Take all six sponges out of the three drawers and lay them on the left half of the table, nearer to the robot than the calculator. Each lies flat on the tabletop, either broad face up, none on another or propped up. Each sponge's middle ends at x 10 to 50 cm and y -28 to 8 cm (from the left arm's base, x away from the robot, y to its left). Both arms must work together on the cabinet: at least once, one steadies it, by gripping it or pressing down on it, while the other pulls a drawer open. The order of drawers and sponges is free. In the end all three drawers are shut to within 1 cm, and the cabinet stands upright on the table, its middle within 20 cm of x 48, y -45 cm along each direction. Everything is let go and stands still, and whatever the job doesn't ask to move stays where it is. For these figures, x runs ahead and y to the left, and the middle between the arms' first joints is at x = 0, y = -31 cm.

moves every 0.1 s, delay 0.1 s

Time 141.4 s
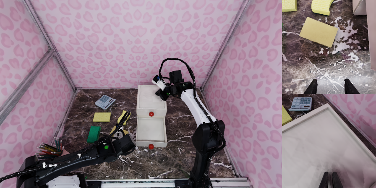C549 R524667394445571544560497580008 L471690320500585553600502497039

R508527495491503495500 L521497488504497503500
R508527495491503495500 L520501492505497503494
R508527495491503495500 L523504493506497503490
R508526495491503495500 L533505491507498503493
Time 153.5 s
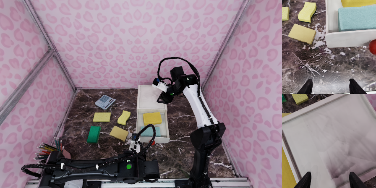C549 R526662377451584522543501590058 L488675305502576565600502495054

R478481474504486504515 L476485517511500498500
R479479471504486504515 L472487520512500500500
R478479465504484503508 L464489522512500501500
R479475471506486504500 L474487520512500501500
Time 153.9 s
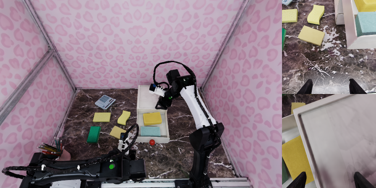C549 R524665370453587513533505594072 L479673307504574567600500495054

R480476469506486504507 L476486522511500501500
R481479468505486504507 L474488525511501502500
R480483463504484503500 L466490528511501503500
R482482472505487504500 L476488524511501502500
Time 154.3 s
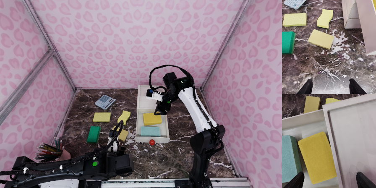C549 R521665359454589503519507598078 L465672311503572569600499496054

R483483471505487504500 L479487526510502502500
R483485469505487503500 L479489530510502503500
R481487462504485502500 L472491535509502503500
R483485471505488504500 L483489527508503502500
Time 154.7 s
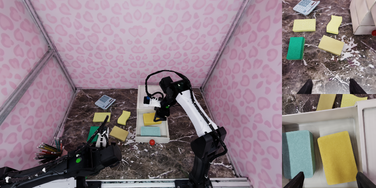C549 R518667348458591494507510599078 L454671317502569572600499499054

R484486471505488504500 L486489528508505502500
R484488470504488504500 L486490531508506503500
R482490463503486503500 L477492537507504503500
R483488471503489504500 L487489530507505503500
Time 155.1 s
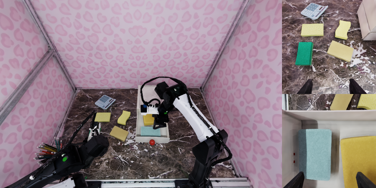C549 R517668340463592488497512599078 L445671322501568573600499500054

R487485484504493506500 L490485531508507502500
R490483496505497507500 L488486534509508502500
R490483499506498507500 L477488540509505502500
R490483499505499507500 L486487533509507502500
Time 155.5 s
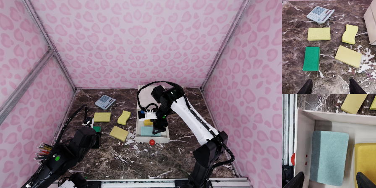C549 R515669335466593484491514599078 L434671329500568574600499502054

R490483499505499508500 L489483535510509502500
R490484499505499507500 L486483538510509502500
R490486500504499507500 L474484543510506502500
R491491501503499505500 L482485537509506503500
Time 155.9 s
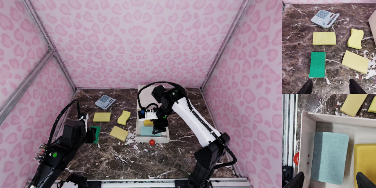C549 R515666334463592486490511599078 L428670334502567575600497500054

R494495503501500504500 L483483537510508503500
R497499503 L480481539511508503500
R498500502 L470479543512505504500
L476475539513505505500
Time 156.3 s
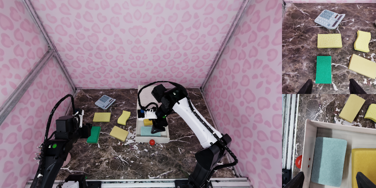C549 R513664334459591488489509599078 L421673340504568573600495499054

L480471538514506505500
L480470535515505506500
L478470534515503506500
R501501501 L479473532513503506500
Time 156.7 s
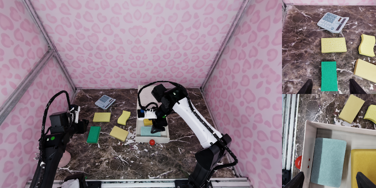C549 R513664334459590488489508599078 L415673346507567574600494497054

R501501500 L482475530512503506500
R501502500 L482474528512502507500
R501502500 L484475526512502507500
R501502500 L483476524511501507500
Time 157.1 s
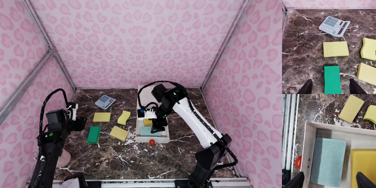C549 R512664334459590488489508599078 L412672350508566575600493495054

R501502500 L482477524511501507500
R501502500 L482477524511500507500
R501502500 L484478523510500507500
R501502500 L486478521510500507500
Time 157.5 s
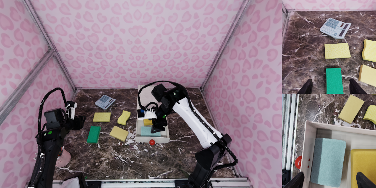C549 R512664334459590488489508599078 L410672352509565575600493494054

R501502500 L487478520510500507500
R500502499 L487478519510500507500
R500502499 L487479518510500507500
R501502499 L487479518510500507500
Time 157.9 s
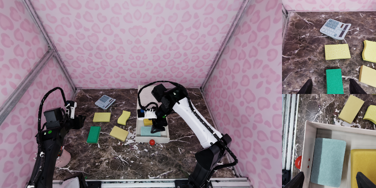C549 R512664334459590488489508599078 L409671353509564576600494494054

R501502500 L489481516509500507500
L493485512507500505500
R500502499 L495490508505500504500
L496495504503499502500
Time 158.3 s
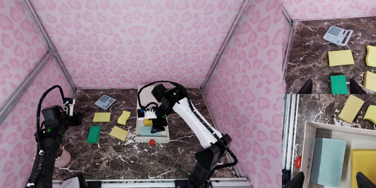C549 R512664334459590488489508599078 L407667356507559580600499493054

L497499501
L498501500
L499502499
L500503499
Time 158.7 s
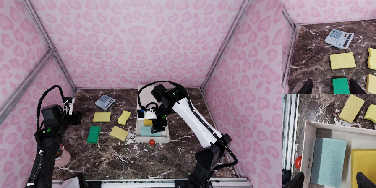C549 R513665334459590488489508599078 L407666357505558581600500493054

L500503499
L501503499
L501503499
L501503499
L501503499
L501503499
L501503499
L501502499
L501502499
L501502499
L501502499
L500502499
R500513498498501497500 L500502499
R500525496497502494500 L501502499
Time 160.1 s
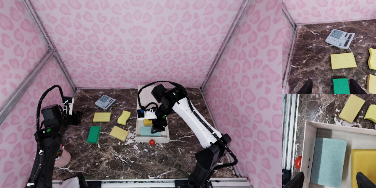C549 R513665334460591487489510599078 L406666357505558581600500494054

R500532496497503494500 L501502499
R497530499499502496500 L501502499
R495523503503501500500
R494517506506501502500
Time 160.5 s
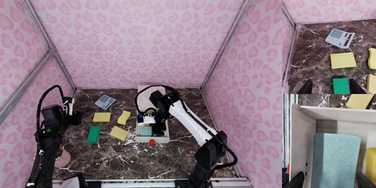C549 R514678331467592480493519598078 L406666357505558581600500494054

R494514509509500503500
R495511510511500504500
R494503509511499504500
R495502508507499502500
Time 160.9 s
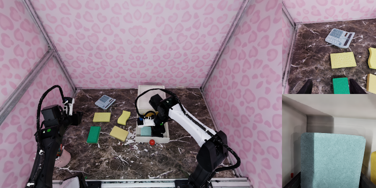C549 R514683332466593484493514599078 L406666357505559581600500494054

R495501506505499501500
R496501503503499501500
R496501502503499501494
R497501501502499500494
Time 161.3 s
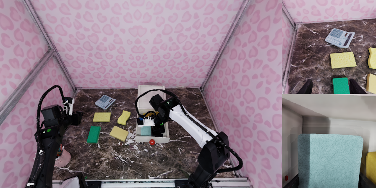C549 R514683334465593488493510599076 L406666357505559581600500494054

R497500500502499500489
R498500499501499500489
R499500498500500500489
R500499498499500500489
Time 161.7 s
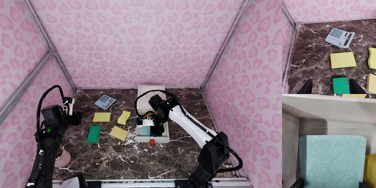C549 R513684335465593490492508599061 L406666357505559581600500494054

R501499498499500500489
R501499497499500500489
R501499497499500500494
R501499498499500500494
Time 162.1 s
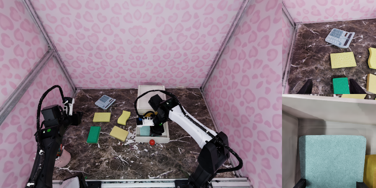C549 R513684335465593490492508599059 L406666357505559581600500494054

R501475498501500502494
R501452498503500503504
R500430500505500505500
R498420502507500507500
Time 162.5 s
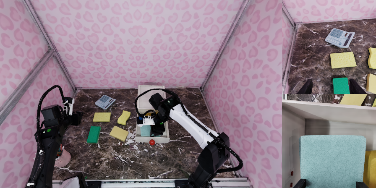C549 R513673335463593492492505600059 L406666357505559581600500494054

R500447498503500505500
R501477495
R501501495495500499500
R499502500
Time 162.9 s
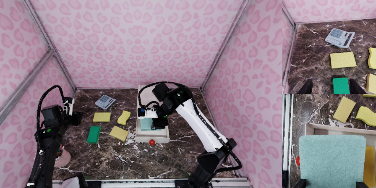C549 R513659334460591496492501600059 L406666357505559581600500494054

R497500504
R496498505
R496498505
R496497505
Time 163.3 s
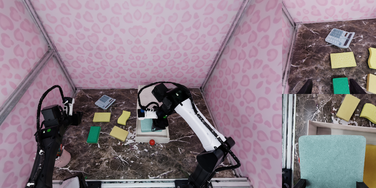C549 R513661333461592493492504600059 L406666357505559581600500494054

R497496504502500502500
R498496504
R499498503
R500500502
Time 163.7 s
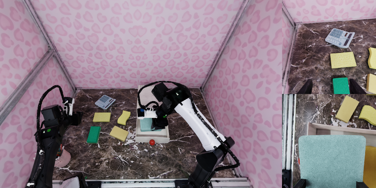C549 R513660334459591494492503600059 L406666357505559581600500494054

hold
hold
R492501489500508500500
R483501477499515500500
R484500476500515499500
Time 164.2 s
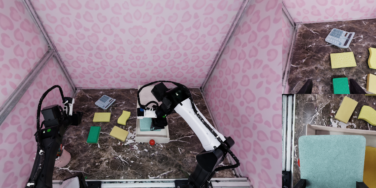C549 R511661333459591494495504600059 L406666357505559581600500494054

R483494474501519500500
R483493476502525500500
R488497482502521499500
R485497480501523499500
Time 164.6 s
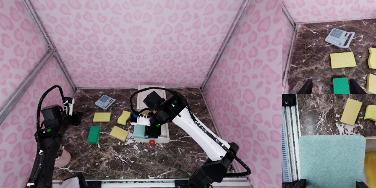C549 R503660320460592498510507599059 L406666357505558581600500494054

R484498481501527499500
R488499485502523499500
R486498481502525500500
R485497481503528501500
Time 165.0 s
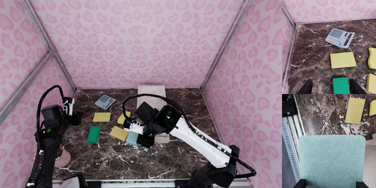C549 R498661313462592503529508595059 L406666357505558581600500494054

R481502477502531501500
R479506475502533501500
R481515483502536501500
R481523489503537501500
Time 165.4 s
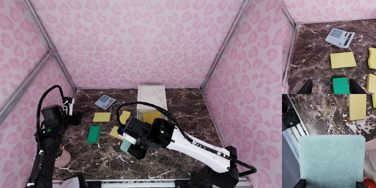C549 R491663302465593511550509586059 L406666357505558581600500494054

R483535498503534500500
R485542505503531500500
R487541510504527501500
R488540512504523503500
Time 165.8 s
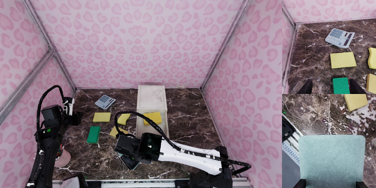C549 R487676298474595518572507569059 L406666357505558581600500494054

R488539513505519504500
R490541514505517504500
R491529512506513504500
R490529513506513503500
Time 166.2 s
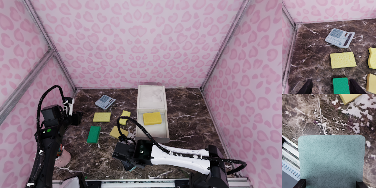C549 R486688300477595521581507558059 L406666357505558581600500494054

R490531514506513503500
R491540513505514502500
R495533511505512501500
R495532512505511502500
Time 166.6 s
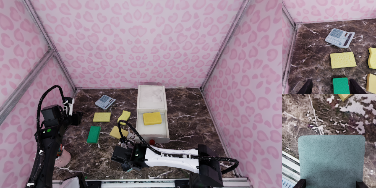C549 R483700301479595524587507549059 L406666357505558581600500494054

R494532513506511503500
R495540513506512502500
R497541512505510501500
R498537511506507502500
